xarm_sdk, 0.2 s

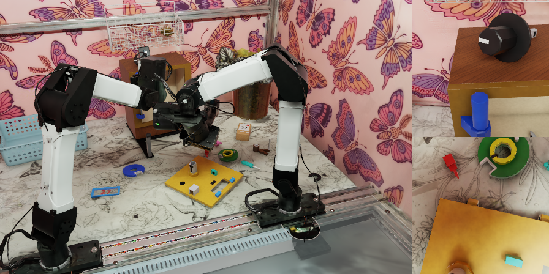R 217 -131 134, 50 -35 -79, -66 -74 -9, 40. L 451 8 268, 99 7 -13, 7 -100 -1, 27. Camera -685 148 715, 82 -26 -51, -30 -95 0
right.set_servo_cartesian([217.1, -131.1, 133.8, -173.7, -36.9, -45.4])
right.set_gripper_position(365)
left.set_servo_cartesian([451.1, 8.2, 268.2, -173.7, -82.5, -2.2])
left.set_gripper_position(242)

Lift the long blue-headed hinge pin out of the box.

right.set_servo_cartesian([217.1, -131.1, 133.8, -173.7, -36.8, -45.4])
right.set_gripper_position(367)
left.set_servo_cartesian([463.1, 10.4, 268.3, -177.2, -82.4, 0.7])
left.set_gripper_position(236)
